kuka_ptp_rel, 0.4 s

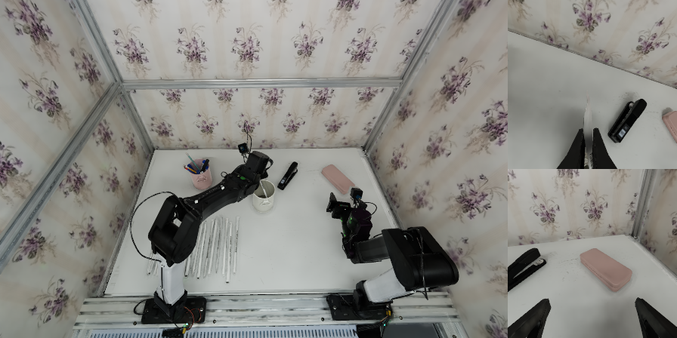R joints 3 89 12 66 11 4, 364 -314 118, 98 -13 -17, -14 -99 -4, 84. L joints -37 111 85 -10 -25 -41, 476 38 178, 84 -10 -54, 11 -93 34, 6. Camera -126 51 877, 65 -1 -76, -2 -100 0

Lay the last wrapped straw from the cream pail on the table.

L: PTP_REL {A1 5.94, A2 2.98, A3 23.23, A4 -18.48, A5 4.30, A6 4.84}
L: GRIP(3.5)
